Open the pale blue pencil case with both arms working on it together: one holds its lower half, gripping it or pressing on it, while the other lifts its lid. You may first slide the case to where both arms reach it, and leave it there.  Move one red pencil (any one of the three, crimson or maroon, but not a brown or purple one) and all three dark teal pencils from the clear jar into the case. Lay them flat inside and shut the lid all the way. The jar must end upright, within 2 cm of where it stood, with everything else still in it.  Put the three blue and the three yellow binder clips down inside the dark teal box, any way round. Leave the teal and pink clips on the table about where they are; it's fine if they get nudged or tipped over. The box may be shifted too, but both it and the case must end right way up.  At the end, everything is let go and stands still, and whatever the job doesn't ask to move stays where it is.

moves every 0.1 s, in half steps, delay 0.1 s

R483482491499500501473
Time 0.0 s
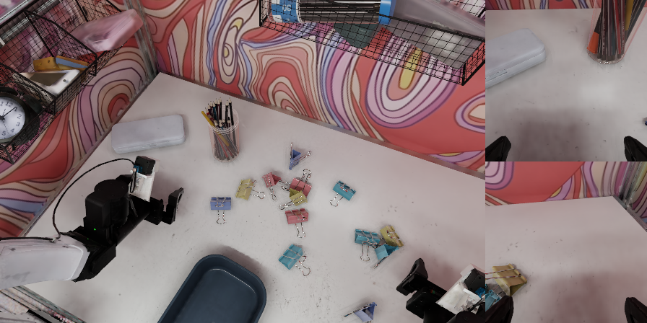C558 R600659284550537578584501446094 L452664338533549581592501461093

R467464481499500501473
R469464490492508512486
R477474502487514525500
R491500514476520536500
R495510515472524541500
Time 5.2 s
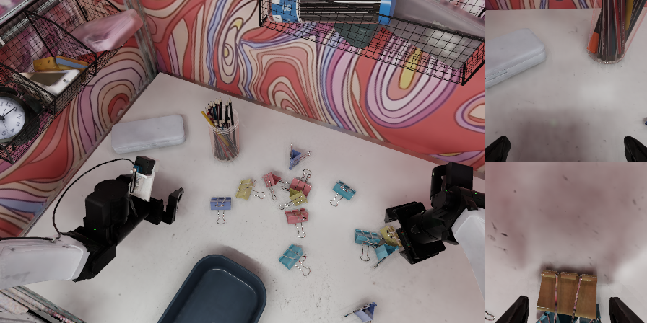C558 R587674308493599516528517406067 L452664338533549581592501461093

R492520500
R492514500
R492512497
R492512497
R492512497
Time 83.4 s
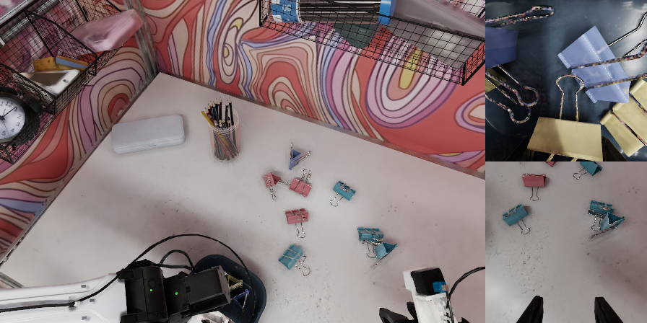C558 R565643267487578561598501520043 L476673270514599507457513411051

L507510499
L507508499
L504508499
L504508499
L503506497
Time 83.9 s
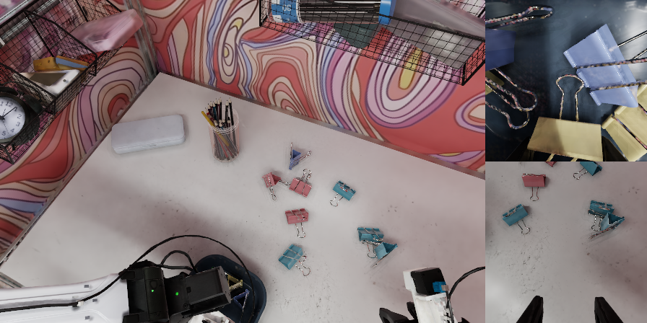C558 R565643267487578561598501520043 L477674270514599507457513411051

L501504499
hold
hold
hold
hold
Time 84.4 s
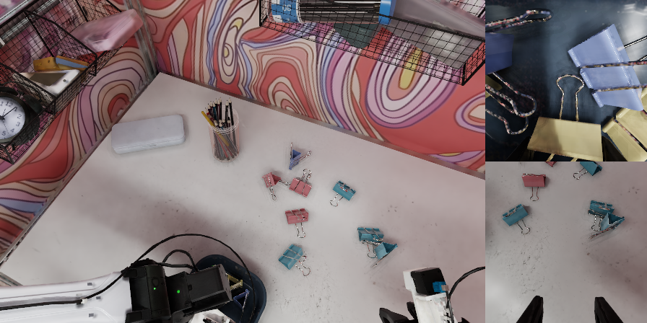C558 R565643267487578561598501520043 L477674270515599505456511411051

L500498500500500500514
L500498500500500500514
L500452500500500500510
L499408501
L515382519502494496500
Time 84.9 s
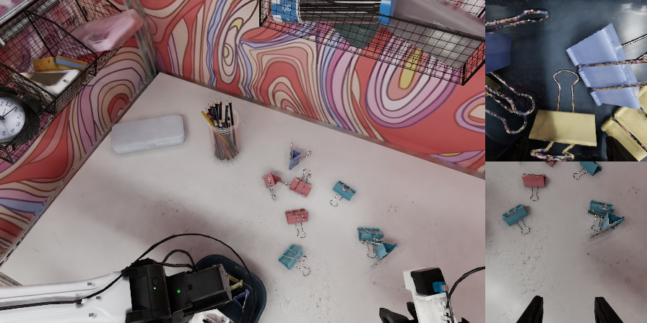C558 R565643267487578561598501520043 L477672270514599505456510411064

L524380535502488490500
L522424551502476487500
L520460558502468487500
L529484565502462485500
L549486575502460479500
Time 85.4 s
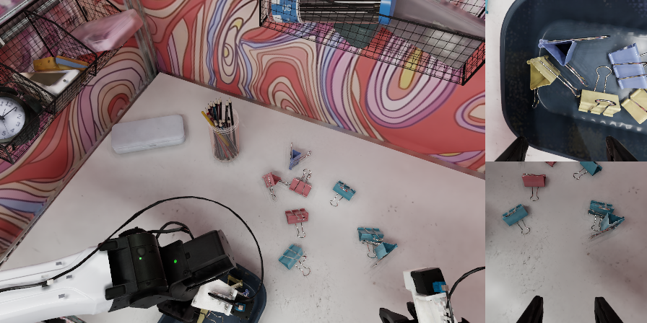C558 R565643267487578561598501520043 L482657279520598508467515407064

L551486562505468479500
L556484565507466475500
L562482571507464472500
L555480566507468475500
L559480574508466474500
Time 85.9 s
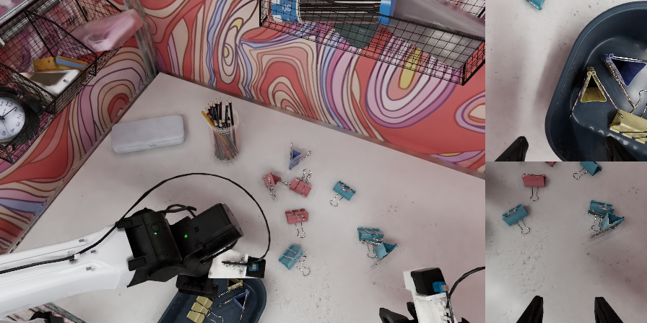C558 R565643267487578561598501520043 L488658290526596514489517402064

L561478577510464472500
L556478568510468475500
L557478575508464474500
L558476582510462472500
L553476576511466476500
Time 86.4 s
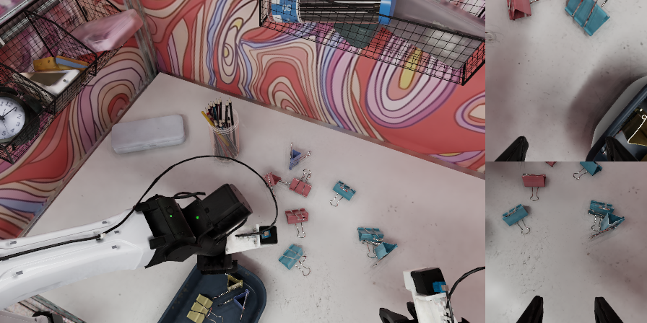C558 R565643267487578561598501520043 L495659301533592520508518402064

L554478581513464475500
L558476585511460474500
L550476576511464476500
L552474585513462475500
L552474588513460472500
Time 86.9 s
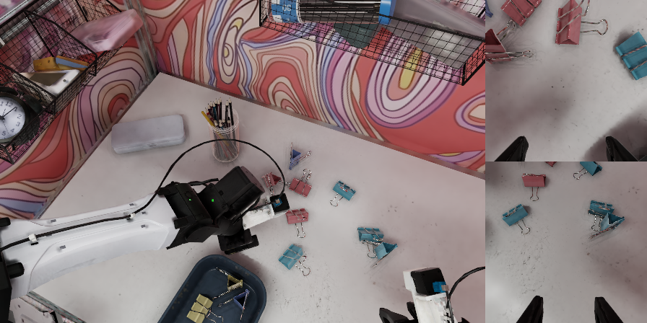C558 R565643267487578561598501520043 L503660312537588528529518406064

L550474579513464475500
L550474585513460475500
L554472589514458474500
L547472579513464475500
L547474584513460475500
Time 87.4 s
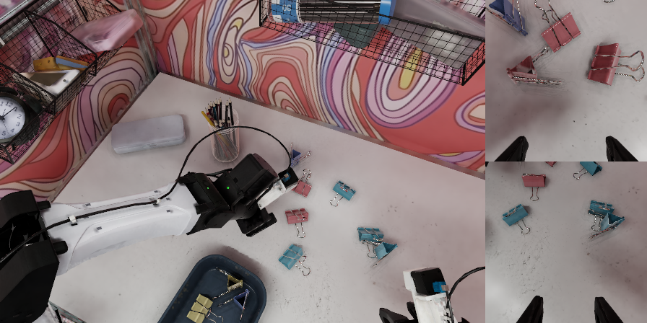C558 R565643267487578561598501520043 L511660324540583538548516414064

L548474589511458474500
L546472580513462475500
L543474583513460475500
L544474587514456474500
L540474577514462477500
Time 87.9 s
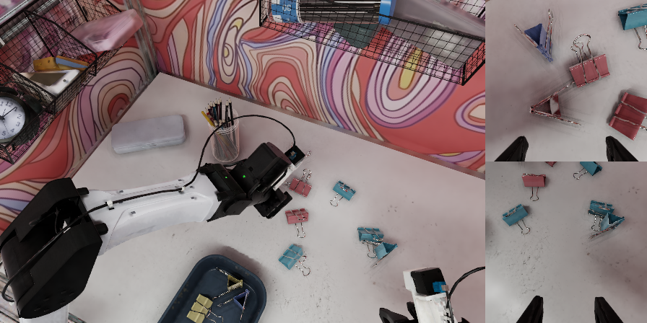C558 R565643267487578561598501520043 L518661336540579547565512425064

L536478578513460475500
L529480574513458475500
L529478568511462476500
L524482562511466479500
L520486555511470482500
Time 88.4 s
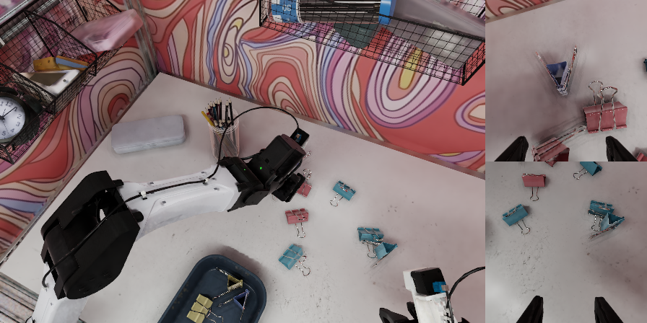C558 R565643267487578561598501520043 L525662346538574556579507439064

L520486555512474484500
L517488549511476485500
L513486545511478488500
L514482542511480488500
L512480540511482488500
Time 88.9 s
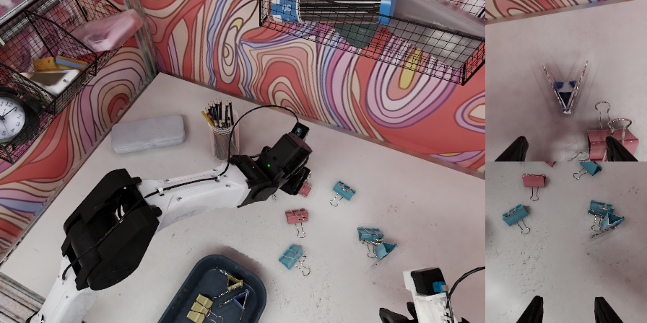C558 R565643267487578561598501520043 L528665351535571560585503447064

L511484539511482488500
L509486537512482489500
L508484533510484491500
L507480529510488491500
L506476524510490491500
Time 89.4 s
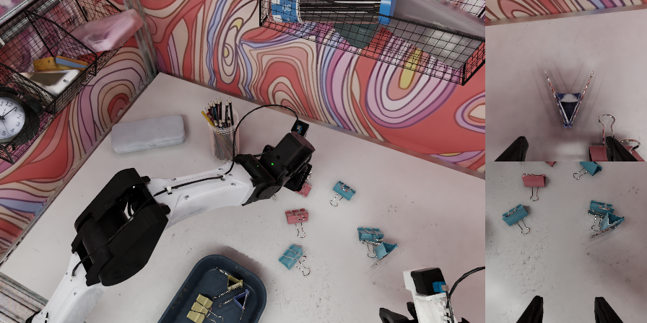C558 R565643267487578561598501520043 L529666354534570562587501451064

L506474524510490493500
L505476523510490493500
L505476523510490493500
L502484517509492495500
L502490511504494496500
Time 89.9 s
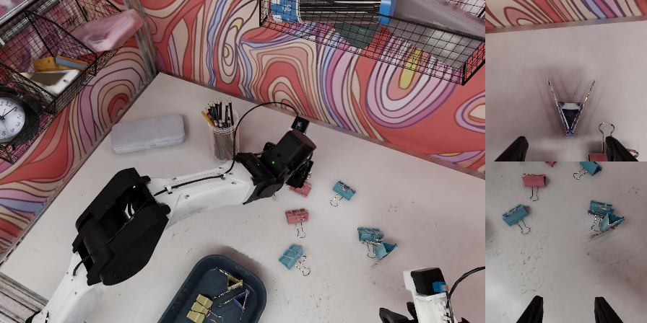C558 R565643267487578561598501520043 L529664356534568565588501453064

L501496507
hold
hold
hold
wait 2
L511514509500506500479
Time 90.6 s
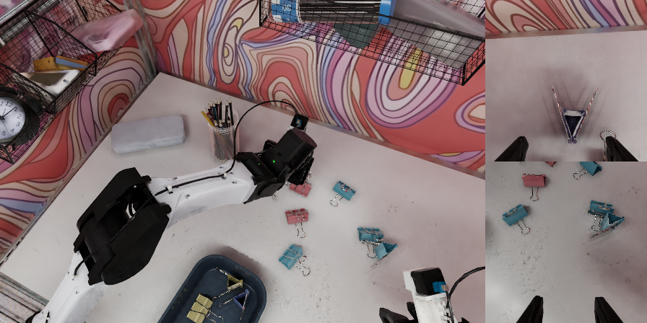C558 R565643267487578561598501520043 L530663357533566567589500455064

L519524518500508500479
L523530522500510500489
L521526514499512501500
L518516508499510501500
L519508507500510500500
